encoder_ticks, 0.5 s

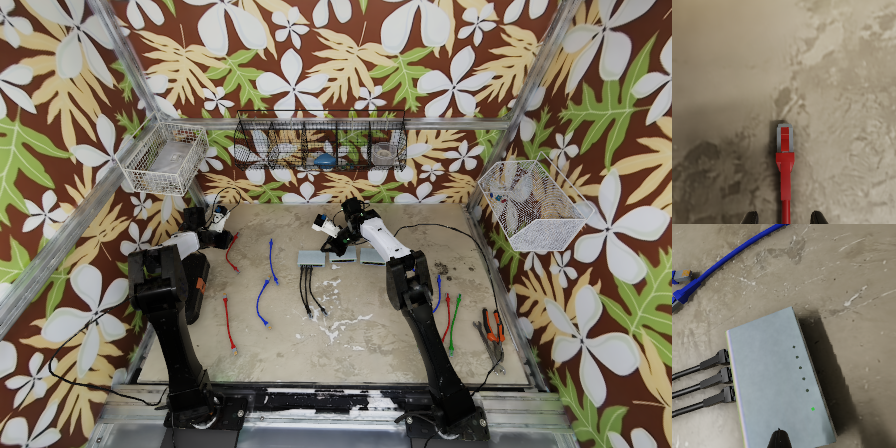R joints 23 151 136 -53 -41 -38, 488 30 64, -1 73 -69, 94 -23 -26, 0. L joints 15 128 90 -13 17 20, 547 398 49, 63 -14 -76, -21 -98 0, 24. Camera -97 -48 886, 65 4 -76, 4 -100 -2
2306,3770,3599,1450,1579,1610,0,2218,3499,3071,1898,2239,2279,24

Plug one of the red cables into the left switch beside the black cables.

2306,3763,3591,1458,1577,1611,0,2219,3499,3069,1895,2240,2279,25
